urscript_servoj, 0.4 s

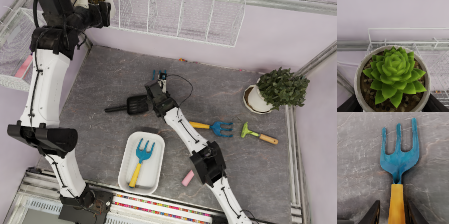R joints 43 158 140 -30 12 36, 519 129 26, 62 29 -73, 13 -95 -27, 39. L joints 4 128 144 -33 5 1, 634 337 384, 95 -1 -30, -1 -100 0, 77. Camera 152 -2 781, 35 7 -94, 19 -98 0
servoj([0.7435, 2.7592, 2.4413, -0.5214, 0.2054, 0.6291]) # right
rq_move(146) # right
servoj([0.0685, 2.2335, 2.5053, -0.5674, 0.0793, 0.0150]) # left
rq_move(38) # left

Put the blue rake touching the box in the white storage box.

servoj([0.7475, 2.7648, 2.4169, -0.5196, 0.2200, 0.6409]) # right
rq_move(255) # right
servoj([0.0621, 2.3567, 2.5258, -0.5155, 0.0680, 0.0050]) # left
rq_move(153) # left
